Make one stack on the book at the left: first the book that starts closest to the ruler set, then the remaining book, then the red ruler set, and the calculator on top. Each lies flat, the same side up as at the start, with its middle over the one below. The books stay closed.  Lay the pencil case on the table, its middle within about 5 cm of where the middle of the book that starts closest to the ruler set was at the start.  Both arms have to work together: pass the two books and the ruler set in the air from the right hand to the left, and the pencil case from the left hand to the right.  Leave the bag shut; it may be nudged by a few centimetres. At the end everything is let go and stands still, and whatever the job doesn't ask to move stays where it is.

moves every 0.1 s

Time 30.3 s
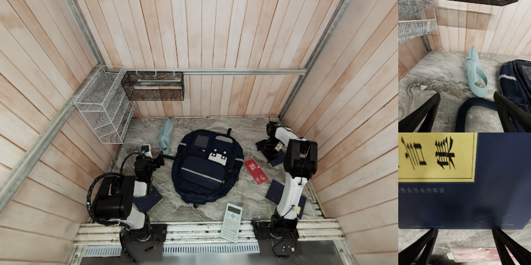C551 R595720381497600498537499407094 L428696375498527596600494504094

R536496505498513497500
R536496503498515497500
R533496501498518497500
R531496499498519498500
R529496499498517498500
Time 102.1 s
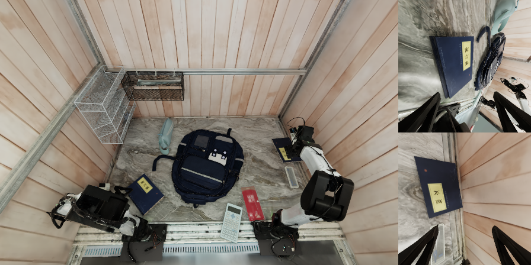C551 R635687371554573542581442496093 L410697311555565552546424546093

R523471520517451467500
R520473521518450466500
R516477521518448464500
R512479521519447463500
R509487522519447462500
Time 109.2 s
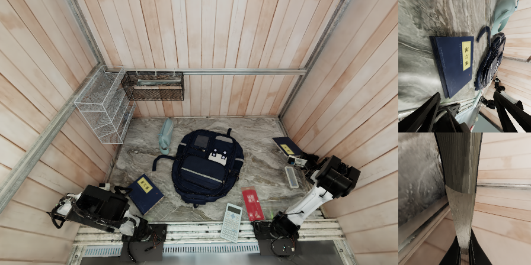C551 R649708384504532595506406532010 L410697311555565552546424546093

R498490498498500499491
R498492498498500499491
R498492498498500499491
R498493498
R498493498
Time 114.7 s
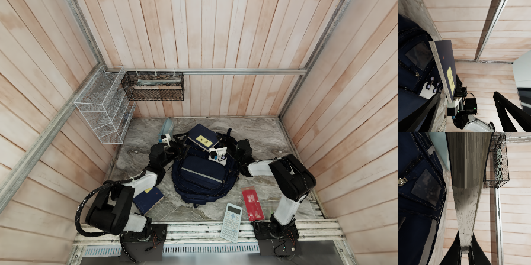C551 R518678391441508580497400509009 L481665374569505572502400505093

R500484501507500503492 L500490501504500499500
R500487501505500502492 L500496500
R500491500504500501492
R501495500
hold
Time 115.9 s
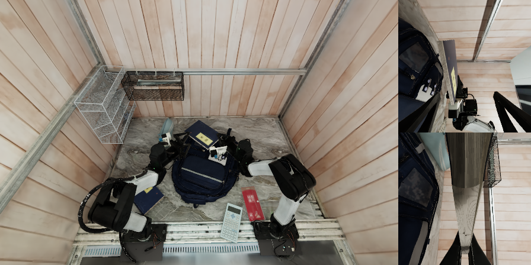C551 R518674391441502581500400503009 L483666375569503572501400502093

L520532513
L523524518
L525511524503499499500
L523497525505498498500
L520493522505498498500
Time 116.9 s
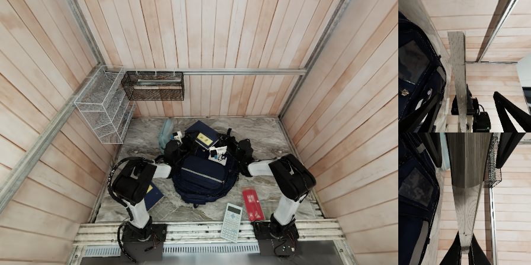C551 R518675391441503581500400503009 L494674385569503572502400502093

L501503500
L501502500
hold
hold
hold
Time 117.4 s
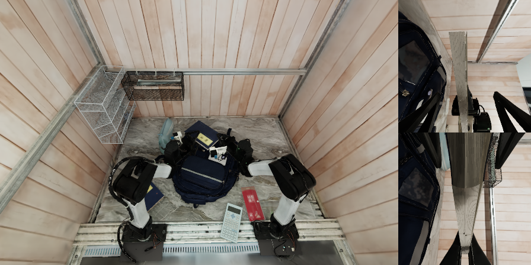C551 R518675391441503581500400503009 L494675385569503572502400502093

hold
L500501500500500500460
L500501500500500500460
L500501500500500500460
L500501500500500500460
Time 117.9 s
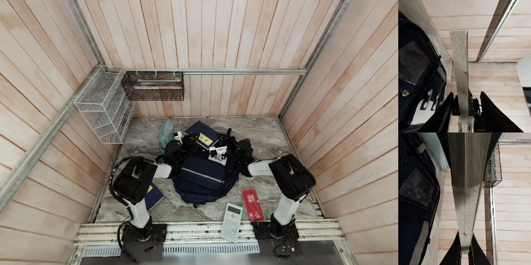C551 R518675391441503581500400503009 L495675385569502572502400502038

L500500500500500500460
L500500500500500500473
L500499500500500500490
L500499500501500501492
L500499500501500501492
L500499500501500501492
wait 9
R499501500500500500540
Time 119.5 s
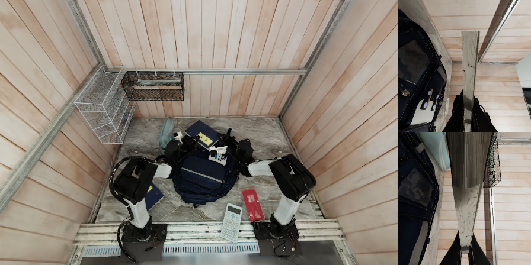C551 R518674391441502581500400503014 L495675385569503572502400502009

R499501501500500500540
R500501501500500500540
R500501501500500500540 L500495500499500497493
R511501493499500500540 L500494500499500496493
R522501485499500500522 L500494500499500496493
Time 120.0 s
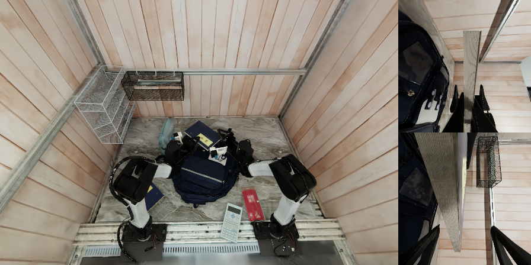C551 R520675390441503581499400504090 L495677385569505572505400502009

R537500477495505503505 L500494500500500496493
R545496474491509507500 L500494500500500497493
R547497471482516512500 L487491496500498503493
R548503471474522516500 L473489491500496508493
R548514470467527518500 L452485481498493516493
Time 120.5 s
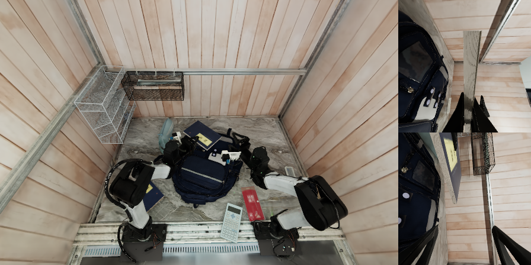C551 R537668378453506588512401512093 L491673384567506574506400503009

R547527470461530519500 L435487475496491523493
R543540468457531518500 L427496467491492526493
R541548465455532517500 L427508461487494528493
R538549463455533516500 L431525453481497528493
R537542461457534517500 L434535448477499527492
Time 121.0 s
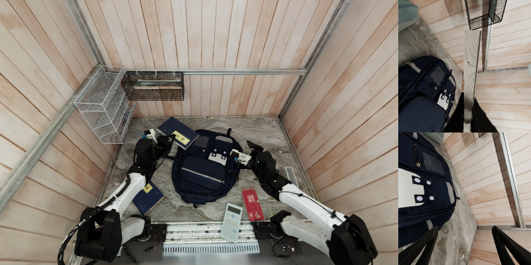C551 R550672366477532592539416539093 L464658375552517584527404503009

R534538458458535517500 L439538443475501524493
R533538455459536517500 L443533439475503522493
R530540452459536516500 L449529435475506520493
R529541449459536516500 L455528432475508518492
R525542447459536516500 L462536428472510515493
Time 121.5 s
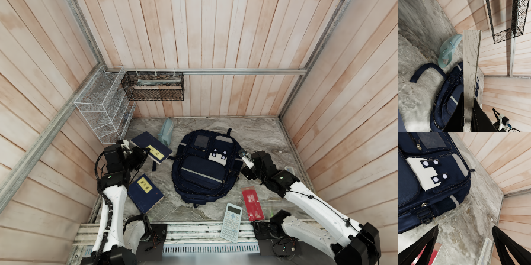C551 R560682351499569572575453547093 L431663354531551580553421530009

R522543447459535516500 L469542425469512511493
R517545447459535516500 L479550423467516504493
R513546447460534517500 L487555423466518496493
R509547452461533516500 L500560429474519483493
R506548457463531516500 L511559436483518473493
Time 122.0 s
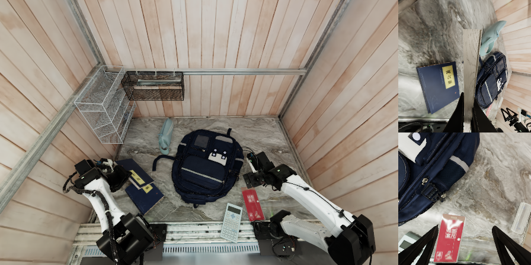C551 R565695337503591540594484528093 L413679332526578557561441553009

R503547466471523511500 L523546453496514470492
R502545472478515507500 L531533467505511469493
R500530479485508504500 L533511483508508476493
R499517487491505502500 L531497493508506481493
R500509491493503501500 L529490497506503484493
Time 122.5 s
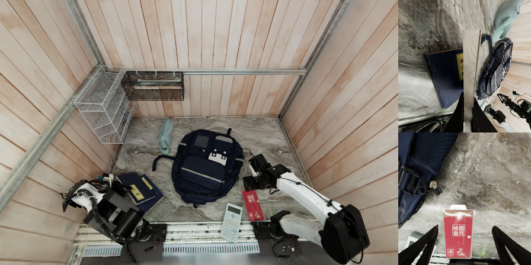C551 R565707331499598521599499512093 L411695320543574551557434548009

R502508490493502499500 L528490497503501483493
R503509488492502499500 L528491496501500482493
R504509487492502498500 L528491495500499481493
R504508488492502498500 L527491495499499482493
R504506490494501498500 L523492495498499484493
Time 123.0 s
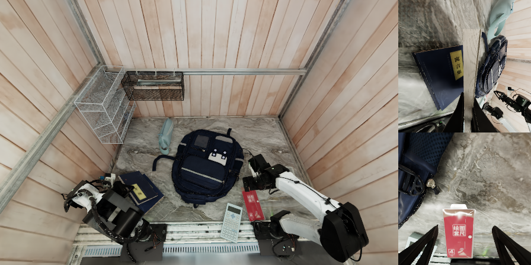C551 R566708330499598518599499510093 L415694321549570553554429544009

R503503493496501499500 L518493495498499487493
R502501496 L514494495497499490493
R502501498 L510496495497499493493
L507497496497499496493
L504499497498499497493
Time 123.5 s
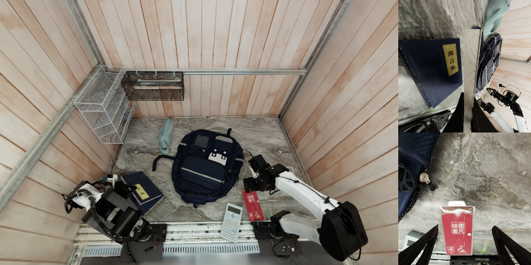C551 R566709328500599515600499509093 L418693320554566552547425546009

L502500498
hold
hold
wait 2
R492505501 L500507501
R485510501 L501513502
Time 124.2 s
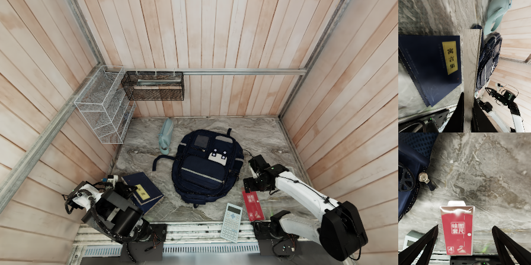C551 R566710328500599514600499509093 L419693319555565552545424547009

R485517502 L500518503
R488520504 L497519504501501503493
R494518506502502501500 L495514505502501503493
R495516507503502501500 L494509505502501503493
R495513508504501501500 L495504504502501503493
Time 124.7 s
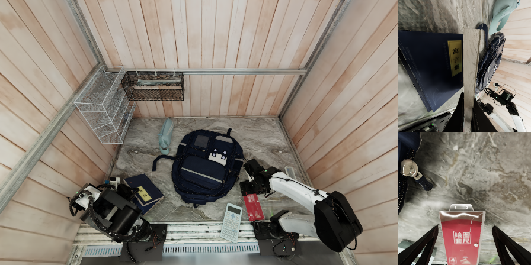C551 R563717327501599512600498509093 L420698319555565552544424548009

R495513507504501501500 L496503504501501503493
R495508507503500501500 L497502503
R496504507 L497502503
R497501506 L498501502
R498501504 L499501502
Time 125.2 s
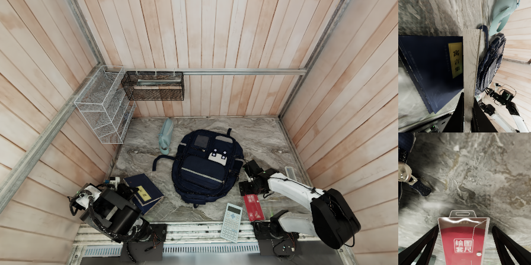C551 R563720328499599514600499509093 L419698320554566552546425547009

R498501503
R499501502
R499501503
R499501503
R499501502
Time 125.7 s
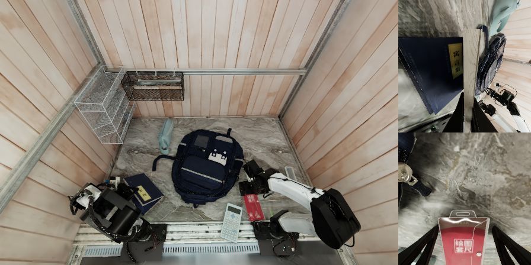C551 R563720328499599514600499509093 L419699320554566552546425547009

R499501502
R499501501
hold
hold
hold
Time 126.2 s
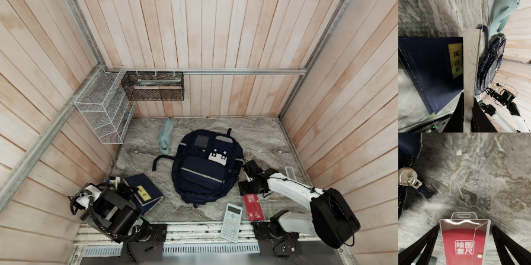C551 R562720329499599515600499510093 L419699320554566552546425547009

hold
hold
R501501499
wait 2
R501501499500501499473 L499503498500500500540
R501502499500501499473 L498507497500500500540
R502502498499501499485 L498509497500500500540
R502502498499500499491 L498511497500501500540
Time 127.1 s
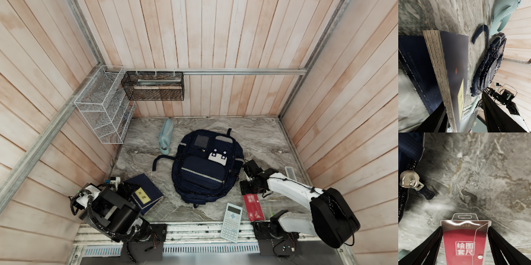C551 R562720329499599516600499509076 L419699320555565552545424547061

R504491503499500499491 L498512498501501501540
R505481508499500499491 L498512499501500502524
R508473518 L499512499501500502506
R509466527 L499511500
R516463530503502505490 L497509500
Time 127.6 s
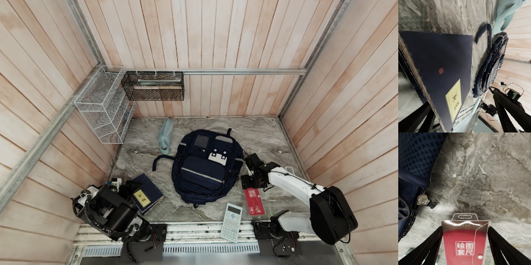C551 R564714336500599516600499506076 L419703320555565552546424546093

R521462527505505509490 L496508499
R525456534509510517490 L493506495
R523446545515512523490 L491505491
R516440559520514528490 L487504487
R508439567523515530490 L487503485
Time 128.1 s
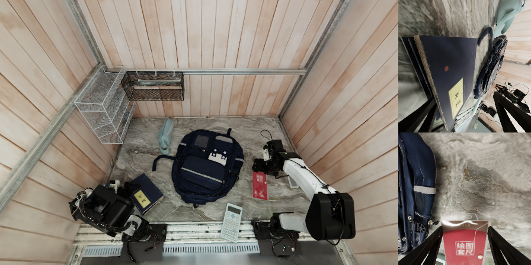C551 R577700352486594530597520483076 L416704319554564555544423547093

R498442574524515531490 L486500483499503502500
R493445579524517533490 L487498481498504502500
R488444583525520534490 L490486480497505501500
R486440587527522535490 L493474480496505501500
R479438587530524535490 L501469487496505500500
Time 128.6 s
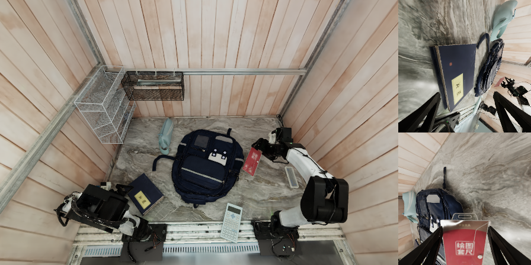C551 R575690379468577555576555466076 L409699315552564557545423545093

R475436587531525536490 L510468494496505499500
R463437580532526536490 L524465510496504498500
R456439573533527536490 L532460524496503498500
R446445555532528535490 L538457535496500497500
R442452539531528534490 L537456540497496496500
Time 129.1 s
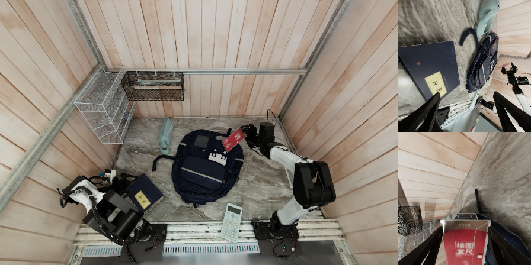C551 R555684402466548581539585466076 L420684323555566551552425541093

R440459516529527530490 L535463540497492494500
R442462502528526527490 L530469540498490495500
R450465488525523523490 L527475540499488495500
R458467481522520520490 L526477541501487497500
R474468483519517517490 L529479544504486498500
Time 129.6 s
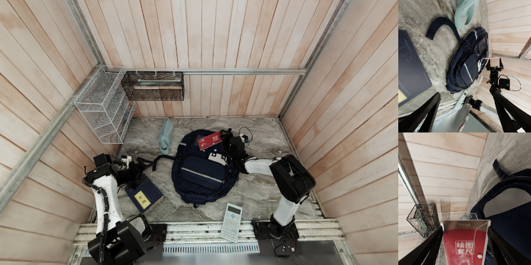C551 R526686396475527593515596476076 L439673335560563550546422543093

R484469487516515514490 L531483545505485499500
R498469497513512511490 L537491548506481499500
R506470502511509508490 L541493554509477499500
R509473505509507507490 L547495559514473497500
R507476504508505505490 L548491566519468495500
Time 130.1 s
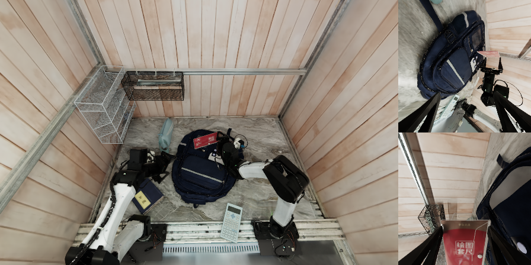C551 R522684393482519597507598483076 L465676343560562551543422545093

R506478504507503505490 L549488570524464492500
R505479504507502504490 L550484574528461489500
R503482503506501503490 L549479575533458486500
R502486502504501502490 L548470575537457482500
R502490501 L544461576540456479500
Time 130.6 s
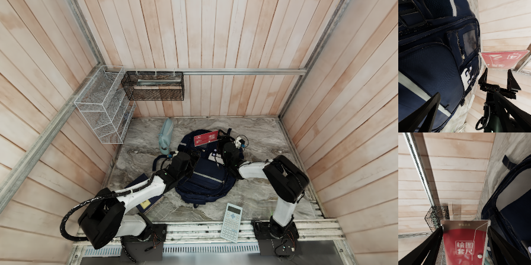C551 R523680394483513598504599487076 L493690359544553572533416542093

R501492501 L541453575542456476500
R501493501 L530439567540460474500
R500493500 L519434555537465474500
R500493500 L499437536528473478500
R499493500 L489447523521479483500
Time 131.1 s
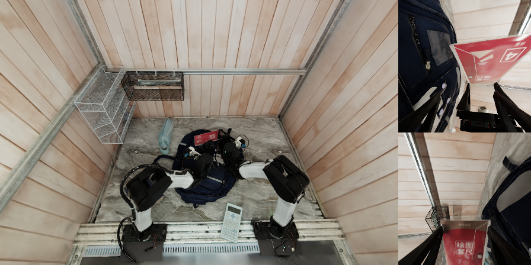C551 R523680394484513598503599487076 L509685378525523594511403521093

R499494500 L485460513515485488500
R499497500 L487468509511488490500
L490473508510490492500
L490475507509491492500
L492478506508492493500
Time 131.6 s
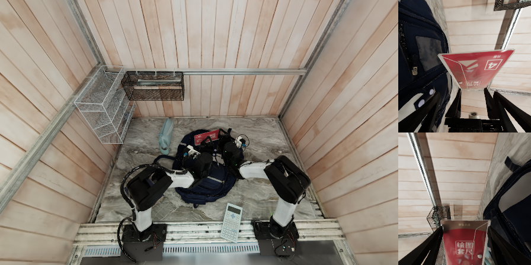C551 R523679394484512598503599488076 L507679380518515597504401514093

L494484504506494495500
L496490503504496497500
L498495501
hold
hold
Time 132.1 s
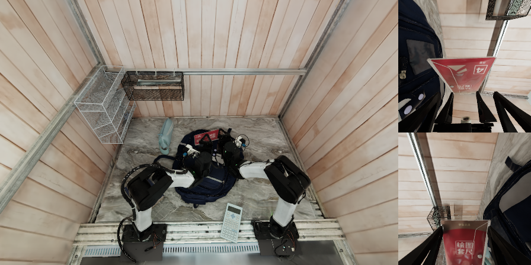C551 R523678394484512598503599488076 L505675381514509599499400510093

L501502500
L501502500
L501502500
L501502500
L501502500
L501502500
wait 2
L496505502
L491509505499499500500
L490509505
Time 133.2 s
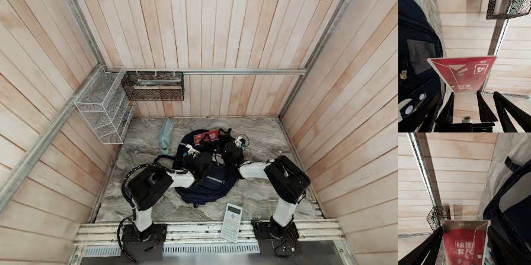C551 R523679394484512598504599488076 L505676381514510599500400510093

L491507504
L492505502
L494504500
L493504501500499500500
L491504502
L487504504500497500500
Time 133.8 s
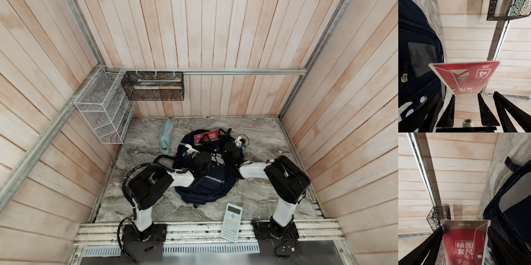C551 R523679394484512598504599488076 L504677382513510599500401510093

L484505506500496500500
L482505508500495500500
L480505508499495500500
L480505508499495500500
L480504508499495500500
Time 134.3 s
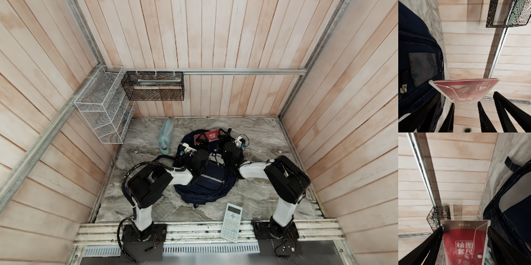C551 R523679394484512598504599488076 L499677385509510599499400510093

L485504505499496500500
L489504502
L492504500
L493504500
L493504500
L493504500
L493504500
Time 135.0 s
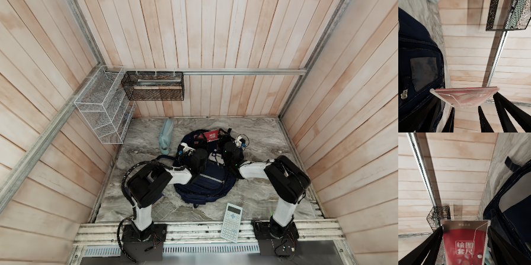C551 R523679394484512598504599488076 L497678386507510599499401510093

L495502500
L497500499
hold
hold
L500497500
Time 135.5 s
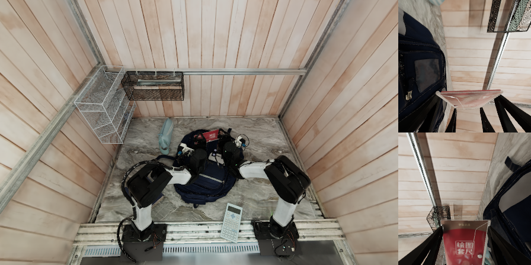C551 R523679394484512598504599488076 L496679386507511599499401511093

L500497500
L500497500
L500497500
L500497500
L500497500
L500497500
L500497500501500500473
L500497500501500500473
L500497500501500500484
R500498500 L501499500501501500490
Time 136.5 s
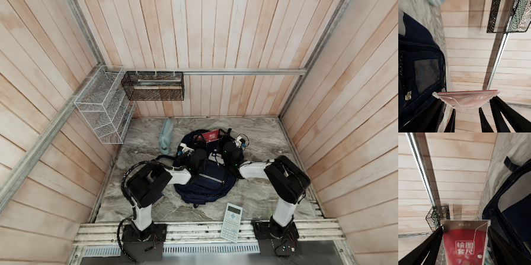C551 R523679394483513598504599487076 L496678386506511599499401511077

L501499500501501500490
L501499500501501500490
hold
hold
hold
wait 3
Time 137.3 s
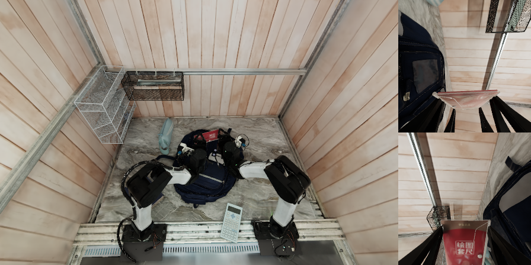C551 R523678394483512598504599488076 L496678386506510599499401510077

hold
hold
R501501500500500501518
R501501500500500501519
R500501500500500500514
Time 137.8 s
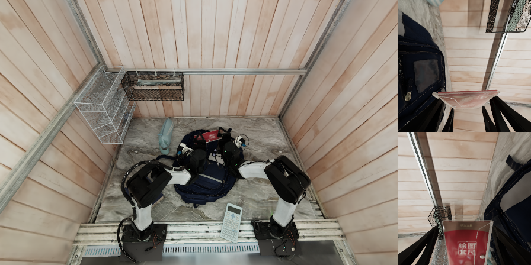C551 R523678394483511598502599489092 L496678386507510599499400510077

R500502500
R511502493
R521501485
R535501475495499498500
R543501469492498497500
R544505466485496495500 L488496496495502501490
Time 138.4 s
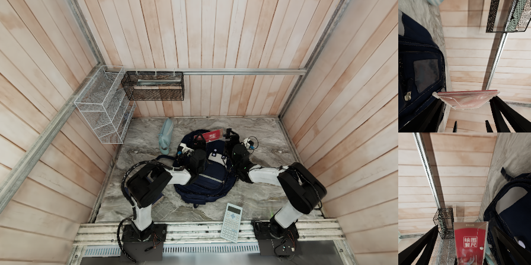C551 R532675389484512598501599488093 L496678386507510599499401510077

R542517465477494492500 L475493492491505502490
R537532465469493489500 L454490482484509503490
R532545464463491487500 L441489475479512504490
R526556465458490485500 L438499468473516506490
R521555466455489486500 L442513464468519508490
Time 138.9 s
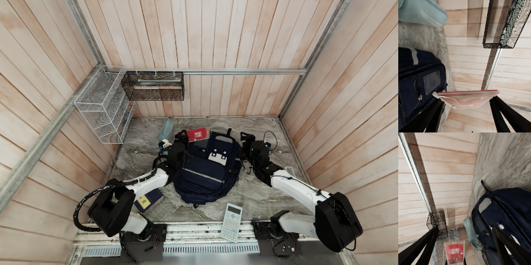C551 R550674378482539591509592462093 L473666381514523596501403523077

R515547469454489486500 L446532458462523511490
R513542468453488486500 L449543452458526512490
R510540468450487485500 L452544447457528511490
R511544467447487484500 L455537443458529509490
R511544465445487484500 L459536438459531507490
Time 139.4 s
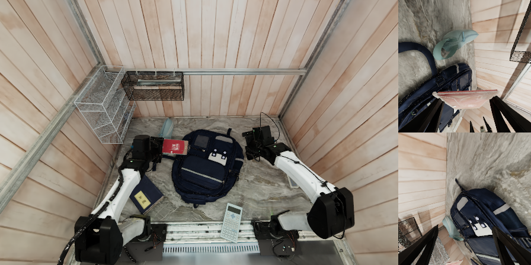C551 R555677376483577562524564427093 L443673368524562575520422559076

R513539461444487484500 L461538435458532505490
R515532459445487485500 L463546431456533504490
R516526457446488486500 L464549428454533503490
R515523455453490488500 L466552424454534503490
R514519454459491490500 L467551424454534503490
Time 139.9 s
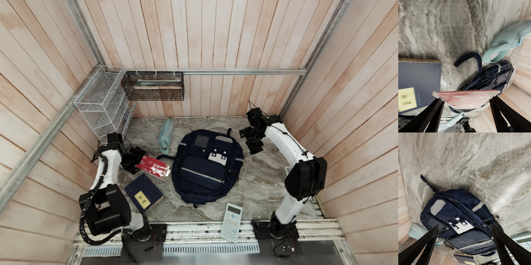C551 R558681374491598518538520410093 L421689351532591527546460579076

R512516456469494493500 L472553429456532503490
R510512464477496495500 L475553435457530504490
R507512470482497497500 L485543448466524503490
R505511476485497498500 L492532459473517502490
R504511479487498498500 L498520469482510501490
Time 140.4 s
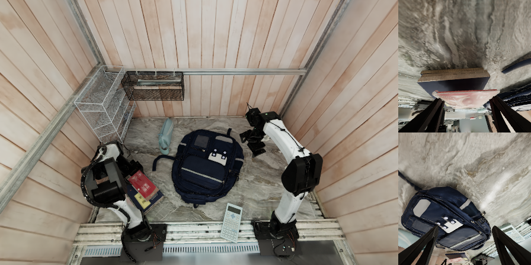C551 R560682368494600505542507409093 L411708337527595485569491572076

R504511481488498498500 L502516474486506499490
R504510483489498498500 L505511477488503498490
R504507486491499498500 L507507478488502497490
R503504490494499499500 L507504479488501497490
R501501494497500499500 L507504479489501497490
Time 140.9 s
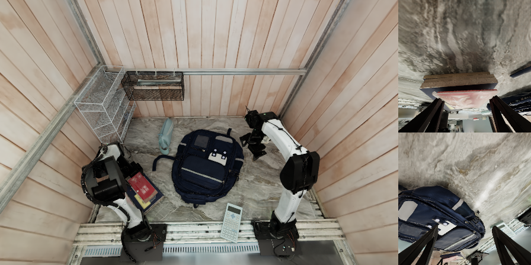C551 R561685364496600495543498410093 L410711337526595483571494570076

R500499497 L507503479489501497490
L507503479489501497490
L507503480489501497490
L507501482491501497490
L507501484492500497490
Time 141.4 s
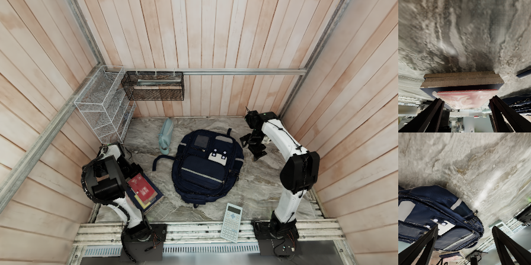C551 R561685364496600494543496410093 L410712335526594479571496570076

L506500487493500497490
L505500491495500498490
L503499496
hold
L501499502
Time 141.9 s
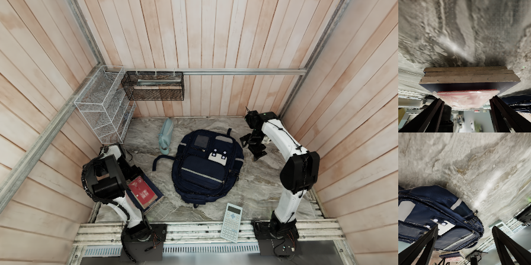C551 R561685364496600494543496410093 L412712330528592472572500570076

L500499503
L500499503
L500499503
L500499503
L500499503
L500499503
L500499503
L500499503
L500499503502500500519
L500500503502500500519
L499500503502500500514
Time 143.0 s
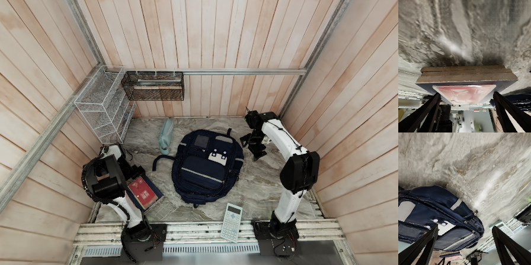C551 R561685364496600494543496410093 L412712331529592472571498570092

L497500501
L497489501
L497477501
L500464509506503504500
L502454516511506506500
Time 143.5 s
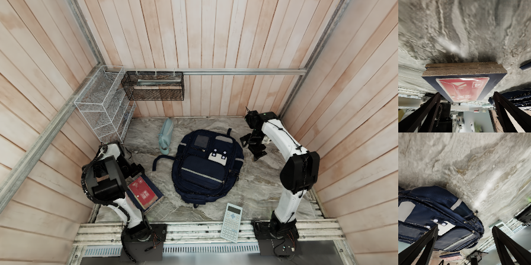C551 R561685364496600494543496410093 L412707333527593476572497569093

L509450532520512509500
L515450546525517511500
L519456560529519513500
L519461569532519514500
L517468577534519515500
